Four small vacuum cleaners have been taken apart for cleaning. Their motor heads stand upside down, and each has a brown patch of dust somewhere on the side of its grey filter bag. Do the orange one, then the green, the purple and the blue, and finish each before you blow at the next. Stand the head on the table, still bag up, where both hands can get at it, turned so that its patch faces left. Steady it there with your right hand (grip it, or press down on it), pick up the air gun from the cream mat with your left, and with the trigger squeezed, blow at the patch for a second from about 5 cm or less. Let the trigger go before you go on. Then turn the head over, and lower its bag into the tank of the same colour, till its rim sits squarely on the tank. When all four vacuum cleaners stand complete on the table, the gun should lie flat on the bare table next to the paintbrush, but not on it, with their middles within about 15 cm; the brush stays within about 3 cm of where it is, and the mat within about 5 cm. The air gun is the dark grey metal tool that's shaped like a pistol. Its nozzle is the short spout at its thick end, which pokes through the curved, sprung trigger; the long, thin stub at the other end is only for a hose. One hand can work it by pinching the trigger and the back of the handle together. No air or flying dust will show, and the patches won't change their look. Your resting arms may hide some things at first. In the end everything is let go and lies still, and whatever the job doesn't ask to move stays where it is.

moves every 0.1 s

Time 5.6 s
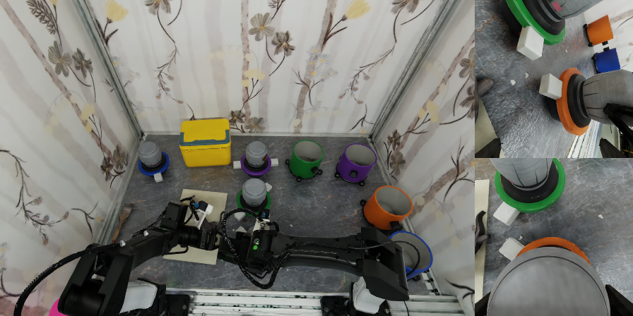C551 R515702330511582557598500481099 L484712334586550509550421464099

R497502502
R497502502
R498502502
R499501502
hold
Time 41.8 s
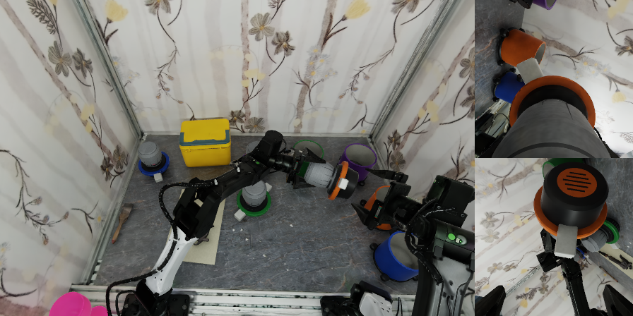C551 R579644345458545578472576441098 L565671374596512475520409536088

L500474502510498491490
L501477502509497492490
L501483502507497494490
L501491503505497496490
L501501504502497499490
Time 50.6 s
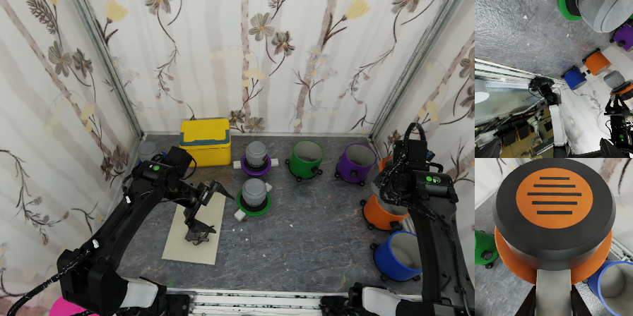C551 R611659355538579548568511428030 L487665333579560485549454574100

R534502496498517482490 L485528467470498513500
R533501495498517483490 L487519469474499511500
R532502495498517483490 L489510472480499508500
R532503494498517484490 L491503475484499506500
R531501494498517484490 L492501478486500505500
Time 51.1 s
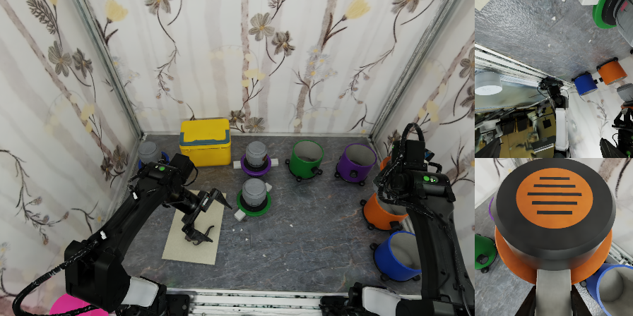C551 R612661356541578547567509426030 L485671329575562477551469580100

R529498492498515485490 L494499482488500504500
R526492490499514486490 L495499485491500503500
R524489489500512486490 L496498489493500502500
R522489489499510487490 L498499492495500501500
R519490490499509488490 L499499495
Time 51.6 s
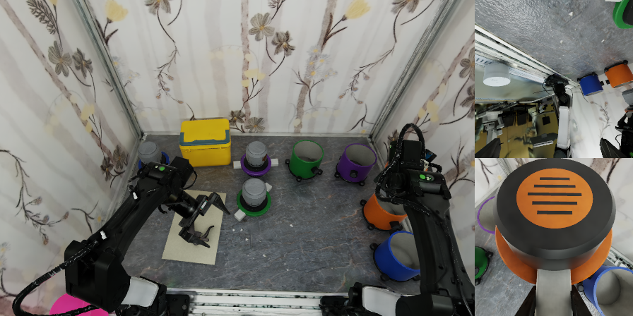C551 R616662356548576544562506422030 L484671325573562471551478583100

R516492490498507490490 L500499498
R513493491498506492490
R511495492498505493490
R508496493498504495490
R506497494498503496490
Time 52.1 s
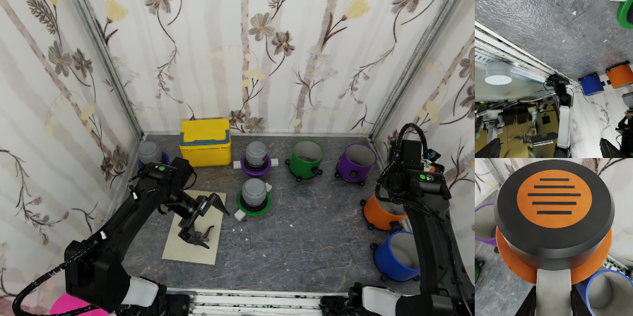C551 R619660355554573541559502419030 L483671325573562471551479583100

R504498495499502498490
R502499496
R500500497
R499500498
R499500498
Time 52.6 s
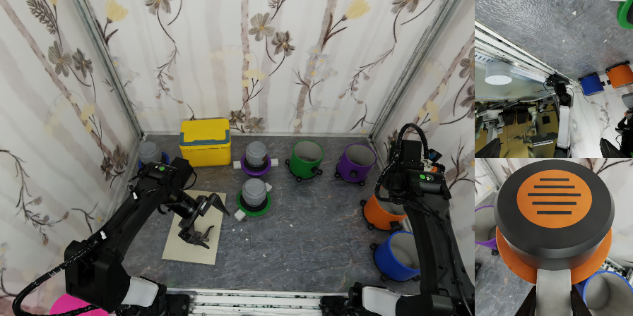C551 R620660355556573540558500418030 L483671325573562471551479583100

R500500498
hold
hold
hold
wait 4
R500500502502499499490
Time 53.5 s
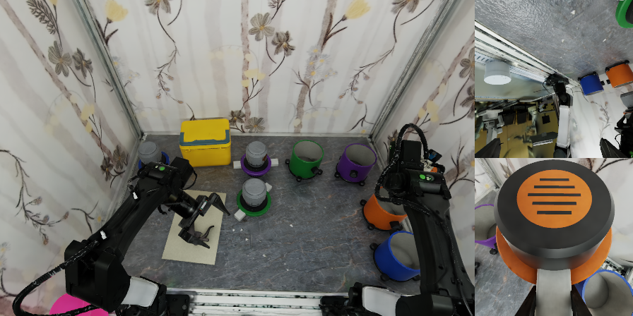C551 R620660354556573539558499418030 L484671325573562471551479583100

R500501505504499498490
R501510506505499497490
R501519508505500496490
R501527509505500496490
R500529510505499497490
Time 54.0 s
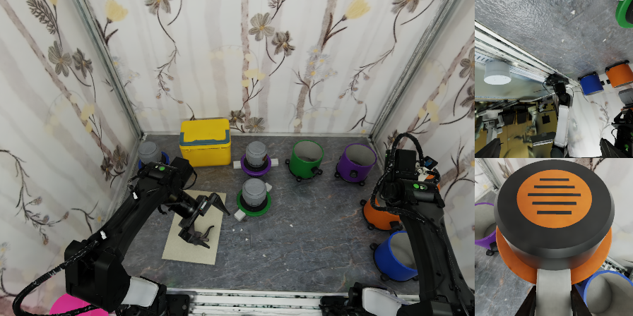C551 R620667353558571540557500418030 L484671325573562471551479583100

R500530511506499497490
R501530512506499497490
R501530512506499497490
R502531512506499498490
R502529511505500498490
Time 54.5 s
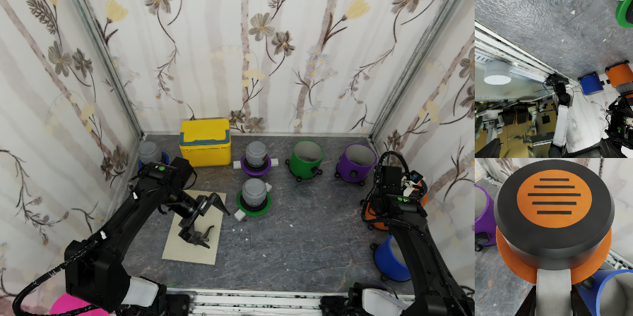C551 R619682353558571541558500418030 L484671325573562471551479583100

R502527509505500498490
R502521509505500498490
R501518509504500498490
R501514509504500498490
R501512509503499498490
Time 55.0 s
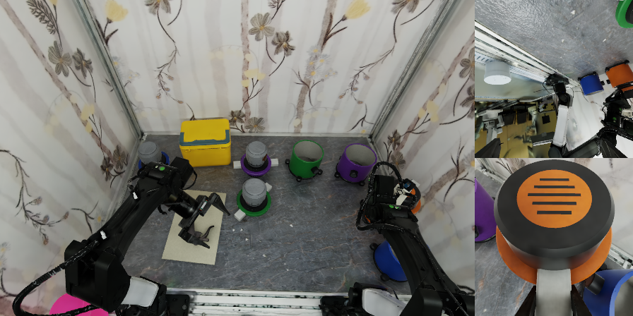C551 R619691353558570541558500418030 L484671325573562471551479583100

R502512508503499498490
R502512507
R502513506
R502513505
R501513505
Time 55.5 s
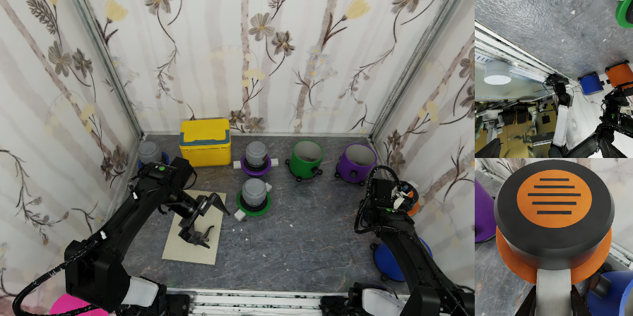C551 R619693354558569543558502419030 L484671325573562471551479583100

R501513505
R501512505
R501511505499500499490
R501509505
R501509505
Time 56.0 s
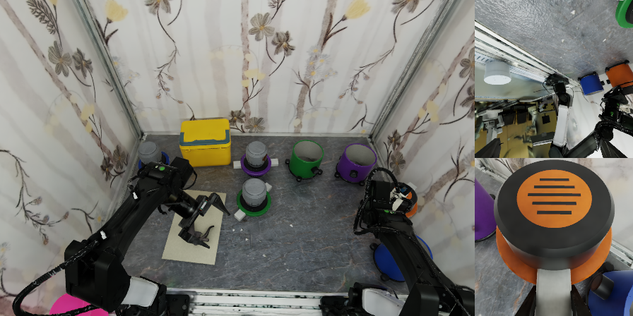C551 R619696353558569543558502418030 L484671325573562471551479583100

R501507505
R501507504
R501507504
R501507504
R501506503
R500504502
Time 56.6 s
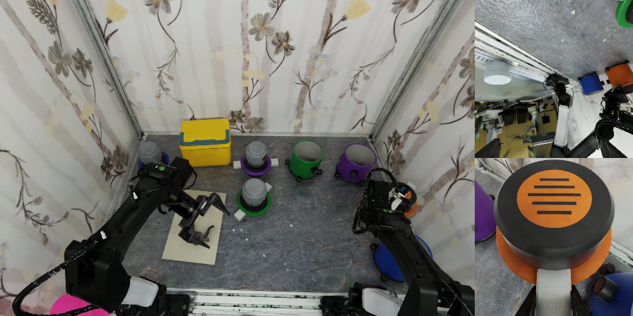C551 R620697354559569542558501418030 L484671325573562471551479583100

R500503501
R499503500
R499503499
R499502499
R499502499
R499502499
R499502499
R499502499
R499502499
R499502499
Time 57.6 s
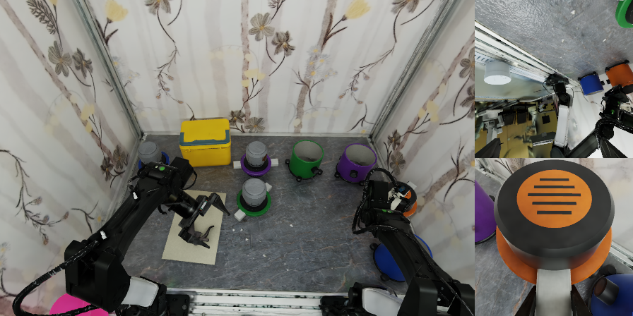C551 R620697355559568543558501418030 L484671325573562471551479583100

R498506497498499502540
R496510495496498503540
R493518490492497505540
R484538480482494510531
R482546476477493512524
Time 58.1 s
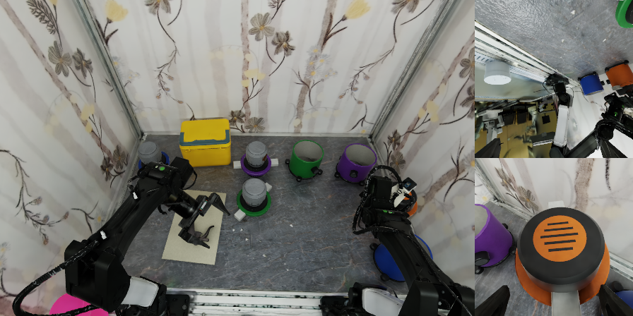C551 R623689359566557549554509417094 L484671325573562471551479583100

R481548475476492512509
R479545465473494513500
R475542457471496513500
R467526452472495512500
R459509450474495511500
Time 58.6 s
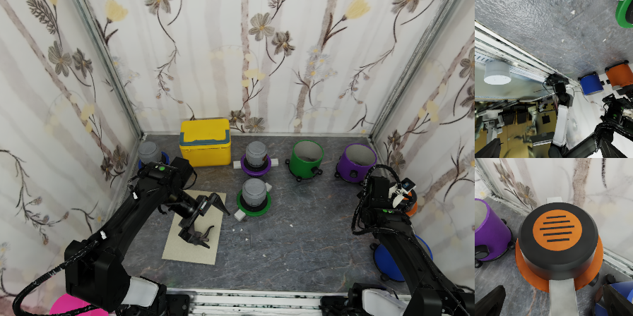C551 R621688357566559547554506416098 L484671325573562471551479583100

R442506462476485511500
R428513473475476509500
R419528480472468507500
R419536484471465504500
R420537487472465501500
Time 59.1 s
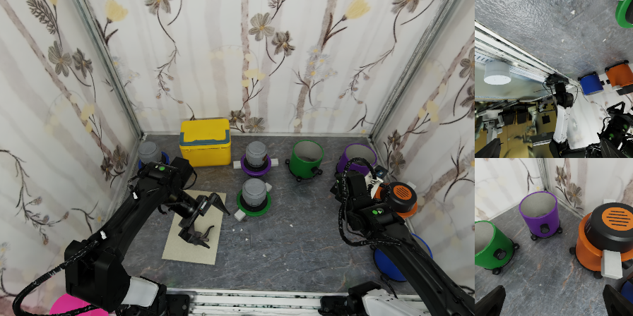C551 R593674360547557567576512436098 L484671325573562471551479583100

R420538490473464499500
R418537492474463497500
R418536493475462495500
R416535493476461494500
R415535493477460493500
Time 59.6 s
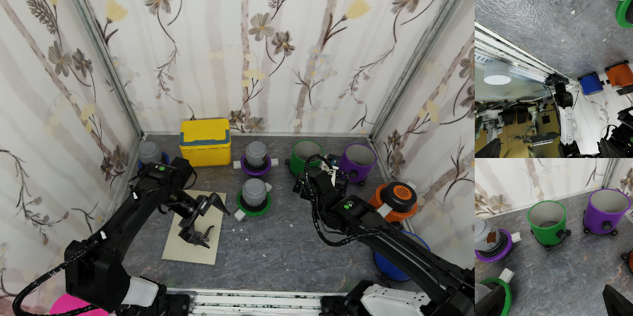C551 R557669368516555582596510474098 L484671325573562471551479583100

R414536493478459492500
R414537493479459491500
R413539493480459490500
R412541494482459490500
R425553493482464490500
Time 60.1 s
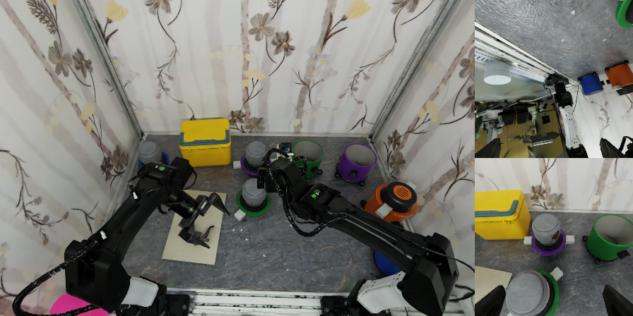C551 R525665376487551585599507511098 L484671325573562471551479583100

R439566493482470490500
R463576487479477488500
R480579482477482487500
R490569476477485488500
R495563473477486489500
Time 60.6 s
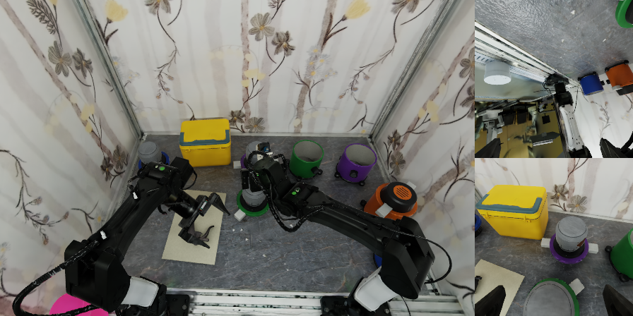C551 R513671380478550584597505522098 L484671325573562471551479583100

R497563472477487489500
R498565471476487488500
R499566471476487487500
R500567470475487487500
R500563471476488487500
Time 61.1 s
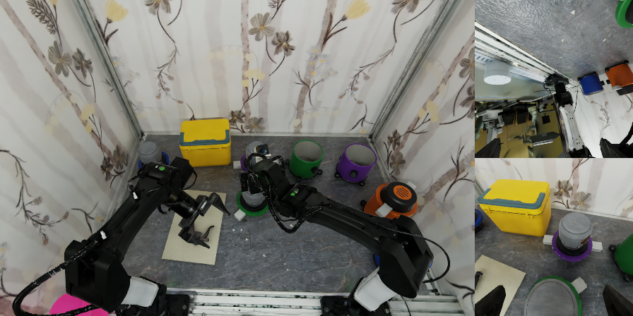C551 R512675380477553581597503525098 L484671325573562471551479583100

R501552473478490489500
R502538476482492492500
R503526480486494494500
R504520483489495495500
R505516487491497495500
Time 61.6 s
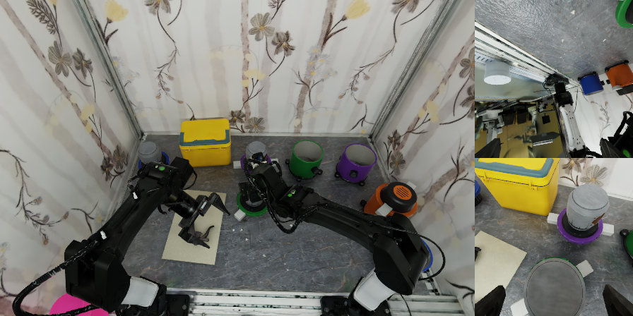C551 R511683376474563573595502531098 L484671325573562471551479583100

R505512490494498496500
R505507494496500497500
R504503497
R503500499
R501498500
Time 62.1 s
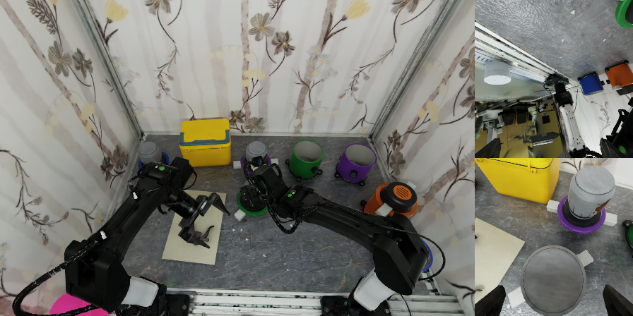C551 R513687373476569568594500533098 L484671325573562471551479583100

R500497501
R500496502
R500496502
R500496502
R500496502
R500496502
R500497502
R500497502
R496500506503500502500
R492504511505500504500
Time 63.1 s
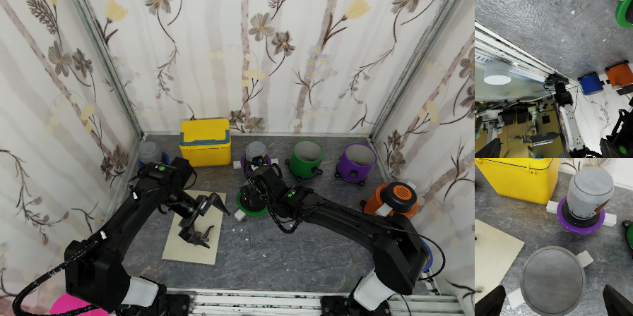C551 R512687373475568569595501533098 L484671325573562471551479583100

R492518513504500503500
R495536512501499500500
R497543509
R499540508498499497500
R499527507
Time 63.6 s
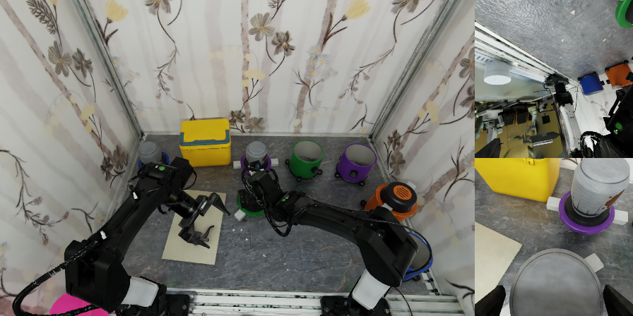C551 R511697376475567570595501532098 L484671325573562471551479583100

R499520506
R500516503
R501514502
R500512501498498498500
R501512501498498497500
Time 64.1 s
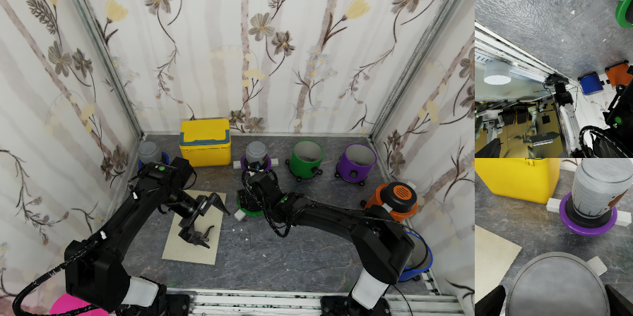C551 R510698377475566571595502532098 L484671325573562471551479583100

R501513500498498497500
R501512501498498497500
R501510500498499498500
R500506500
R499503499
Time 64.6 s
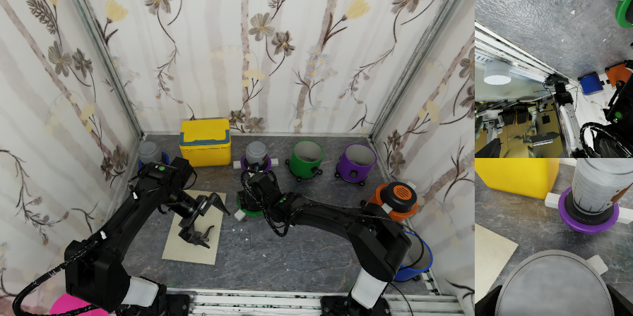C551 R511701377476567570595500532098 L484671325573562471551479583100

hold
hold
hold
R500501500500500500472
R500500500500500500472
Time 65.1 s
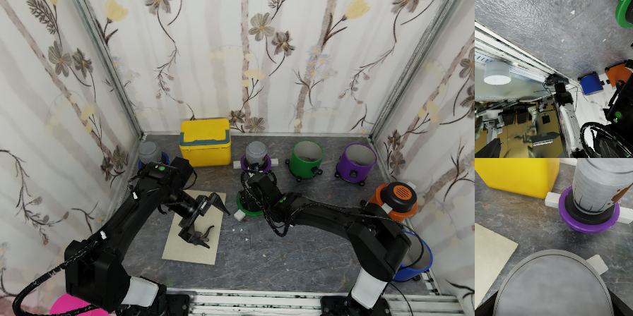C551 R511701377476567570595500533088 L484671325573562471551479583100

R500500499500500500483
R499500499500500500483
R499500499500500500483
hold
R499490501502500501490
R498480503504501503490
R492454508508499507490
R485427512513497511490
R485418502515485512490
R485410491517474514490
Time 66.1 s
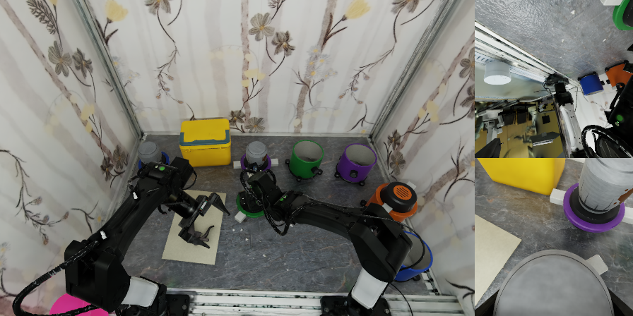C551 R510700375471570566592500540088 L484671325573562471551479583099

R490414482517467514490
R495422476517464514490
R496436473516461511490
R496449469513459509490
R495456466512458507490
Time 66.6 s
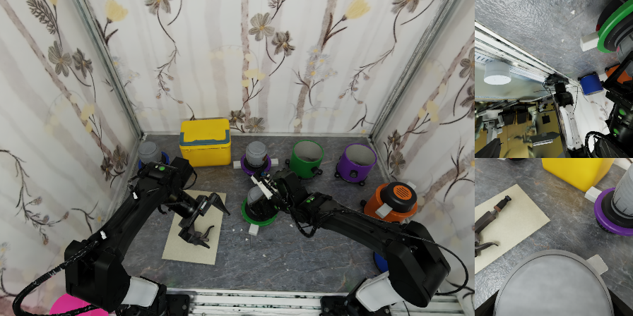C551 R515695363447571546569504573088 L484671325573562471551479583099

R494458465511457508490
R492459468511459508490
R491460473511462509490
R489462479511467509490
R487462485510472510490
